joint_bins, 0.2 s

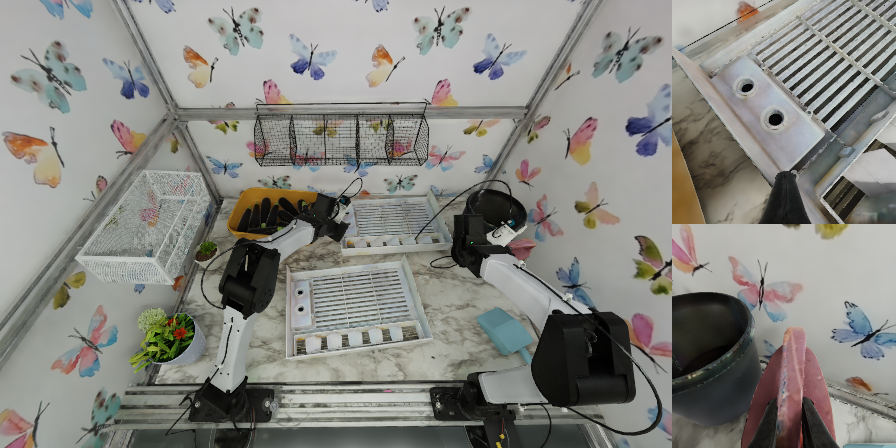R joints 3 86 57 -20 65 43, 349 -439 203, 32 -89 -33, -93 -36 5, 18. L joints -25 130 100 -16 9 8, 527 22 74, 54 -43 -72, -62 -79 0, 0. Camera -53 42 802, 63 0 -77, -1 -100 0

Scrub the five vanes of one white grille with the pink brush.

126 118 143 108 116 117 0 128 128 127 128 128 128 0
